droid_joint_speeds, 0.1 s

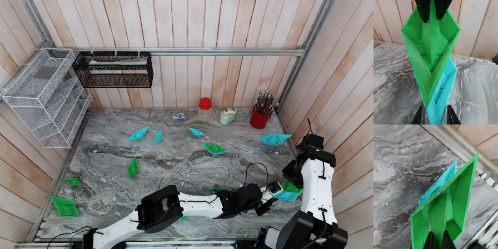R joints -27 71 62 -68 10 25, 201 -439 154, 12 -22 -97, -80 -59 4, 12. L joints -75 147 109 17 -3 -2, 177 -370 76, 27 -90 -35, -96 -29 0, 21. Camera -141 -28 901, 65 0 -76, -1 -100 -1

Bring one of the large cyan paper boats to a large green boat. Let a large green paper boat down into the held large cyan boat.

[-0.11, 0.20, -0.11, 0.11, -0.16, -0.08, 0.90, 0.00, 0.00, 0.00, 0.00, 0.00, 0.00, 0.81]
